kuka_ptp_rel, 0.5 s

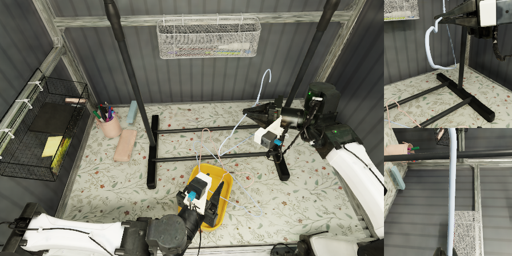R joints 9 71 73 -17 -56 -97, 312 -110 394, 39 91 -14, 16 9 98, 3. L joints -95 58 44 13 -60 -1, 124 3 342, 82 -57 -1, -57 -82 1, 37. Camera -133 51 871, 64 0 -77, -3 -100 -3

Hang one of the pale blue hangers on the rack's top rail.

R: PTP_REL {A1 -1.88, A2 0.84, A3 -0.05, A4 1.96, A5 -3.90, A6 -2.32}
R: GRIP(0.0)
L: PTP_REL {A1 0.00, A2 0.00, A3 0.05, A4 0.00, A5 0.00, A6 0.00}
L: GRIP(35.5)
